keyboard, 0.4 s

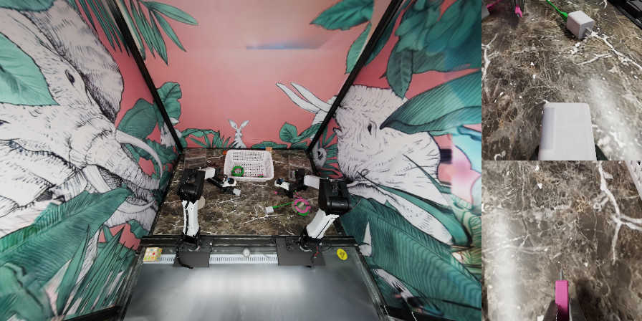R 275 863 421, -66 75 7, 22 11 97, 8. L -30 837 416, 84 47 -26, -29 -1 -96, 35. Camera 900, 1 77 63, 100 -2 0

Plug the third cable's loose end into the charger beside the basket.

R> d2 r16 s22 k9 q1 j5 x8 L> d46 r17 s11 k7 q2 j1 x16
